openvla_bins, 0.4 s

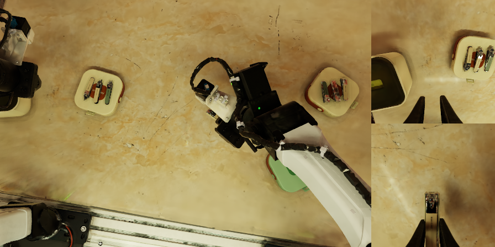R 90 -8 711, -29 -2 96, 60 -78 17, 17. L -332 -88 654, 3 0 100, 99 15 -3, 19. Camera 767, 0 -18 -98

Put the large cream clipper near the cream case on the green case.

164 159 122 129 130 142 0 128 128 128 128 128 128 56
